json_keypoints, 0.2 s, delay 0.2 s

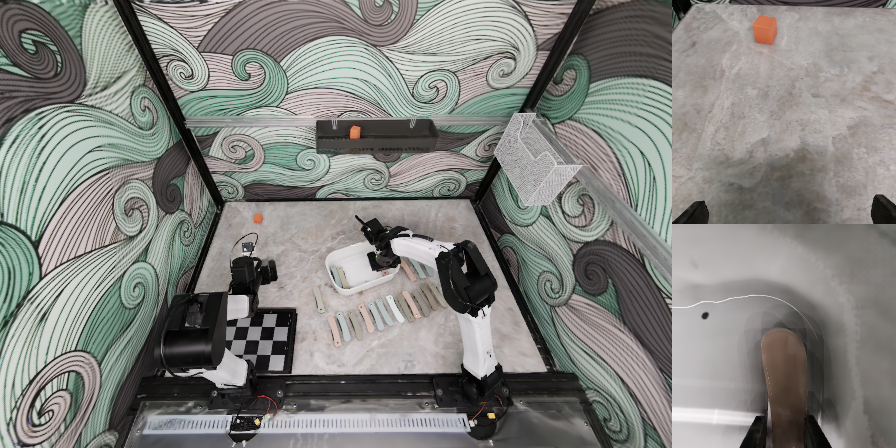R 399 -108 19, 28 -9 -96, 20 -97 15, 22. L 379 332 63, 85 9 -52, 11 -99 2, 93. Camera -125 58 876, 64 0 -76, -1 -100 -1
{"right": {"points": [365.7, -97.6, 134.1, 394.7, -87.9, 16.2, 403.2, -128.2, 22.4]}, "left": {"points": [277.2, 320.8, 125.3, 385.7, 275.6, 64.0, 372.9, 387.5, 62.3]}}

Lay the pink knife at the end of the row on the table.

{"right": {"points": [352.6, -87.9, 204.4, 382.0, -91.3, 87.7, 385.9, -110.6, 91.0]}, "left": {"points": [277.2, 320.8, 125.4, 385.7, 275.7, 63.9, 372.9, 387.5, 62.4]}}
